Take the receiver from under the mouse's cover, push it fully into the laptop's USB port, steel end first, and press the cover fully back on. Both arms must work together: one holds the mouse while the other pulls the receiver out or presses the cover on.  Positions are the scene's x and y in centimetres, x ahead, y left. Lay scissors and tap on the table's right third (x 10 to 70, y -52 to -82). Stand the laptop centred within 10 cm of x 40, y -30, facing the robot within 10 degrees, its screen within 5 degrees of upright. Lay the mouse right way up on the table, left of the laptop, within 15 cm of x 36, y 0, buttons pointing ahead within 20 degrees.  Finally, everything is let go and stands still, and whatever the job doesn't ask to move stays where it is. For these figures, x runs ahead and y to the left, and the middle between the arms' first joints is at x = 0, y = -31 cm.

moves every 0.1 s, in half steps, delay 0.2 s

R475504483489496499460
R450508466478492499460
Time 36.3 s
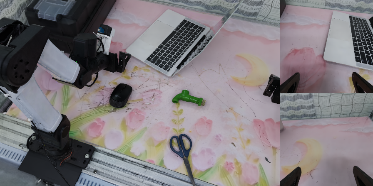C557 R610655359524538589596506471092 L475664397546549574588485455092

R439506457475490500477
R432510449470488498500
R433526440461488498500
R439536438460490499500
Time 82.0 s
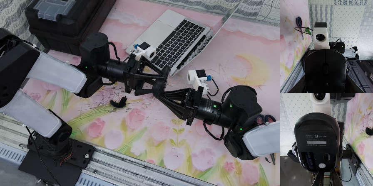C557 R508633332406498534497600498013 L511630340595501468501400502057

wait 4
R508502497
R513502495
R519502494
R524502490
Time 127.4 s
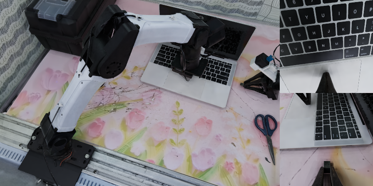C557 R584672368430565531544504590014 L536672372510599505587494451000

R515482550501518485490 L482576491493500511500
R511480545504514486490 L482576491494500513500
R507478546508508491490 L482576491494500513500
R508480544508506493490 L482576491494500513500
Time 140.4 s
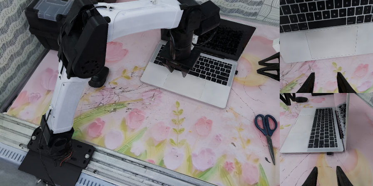C557 R592657374418548533539503592035 L524652364505600501587496451040

R512500504 L467472484
R509506501 L473472488
R506508498 L475478489
R504508499 L473482490
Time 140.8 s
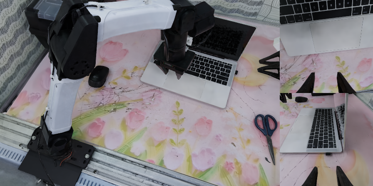C557 R593656375419548533539501592035 L520650362505600501587496451040

R504508499 L473484490
R504506499 L473482490
R502504499 L476482491
R503504501 L481486494
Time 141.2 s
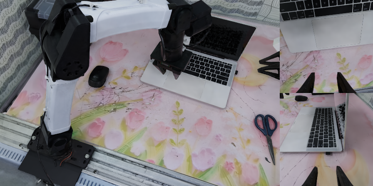C557 R593657374419549533538501592035 L518649361505600501587496451040

R503504501 L484488495
L484492495
R500504500 L484492495
R499506498 L484492495
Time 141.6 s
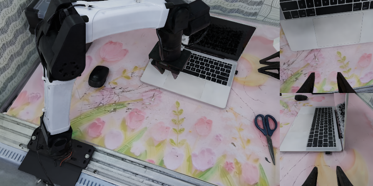C557 R593657375419549533538501592035 L517648360506600501587496451040

R499504498 L489490498
R499504498 L494494500
R499504498 L496500501
R499504498 L498504501
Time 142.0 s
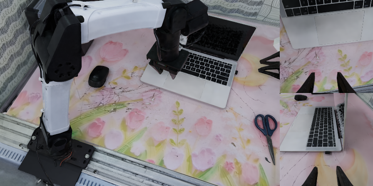C557 R593657375419549533538501592035 L516646359506600502587496451040

R499504498
R499504498
R499504498
R497504499
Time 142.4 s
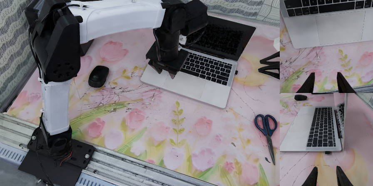C557 R594657375419549533538501592035 L515647360505600503587497451040

R497504499
R497504499
R497504499
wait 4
L513490521512500492460
L526480540526500485460
L536470557539502478483
L543460566546502474500
L548452572549504471500
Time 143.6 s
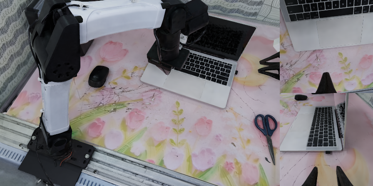C557 R593657374419549533538501592035 L517646363508599510587498451000

L551450576551504470500
L552450577553504469500
L552448579555504469500
L554442579555504469500
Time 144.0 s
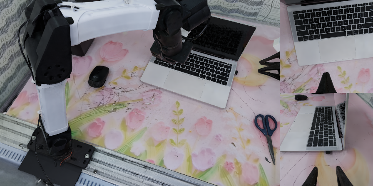C557 R593657374419549533538501592035 L522642371519593530587498450000

L557436580556504466500
L559432581556504466500
L557430582557504464500
L558426584557504464500
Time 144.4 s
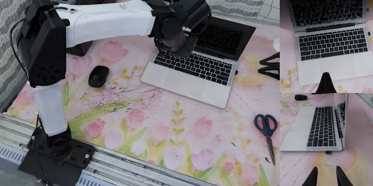C557 R593657374419549533538501592035 L528639380530582549585500448000

L556422583557502464500
L554422583550502466500
L545430584543500471500
L536450581530498481500
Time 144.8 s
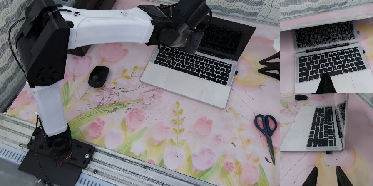C557 R593657374419549533538501592035 L536634389542565564583501445000

L531472574520498489500
L530478564512500492500
L530472557512500492500
L528470552509502490500
